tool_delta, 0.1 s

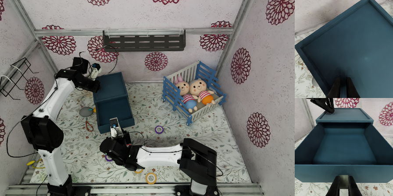R -158 693 391, -27 30 92, 96 0 28, 15. L -288 649 627, 21 83 52, 93 0 -37, 9. Camera 884, -1 76 64, 100 1 0

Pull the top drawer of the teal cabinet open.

R496503492500498500490 L491500506499496499499
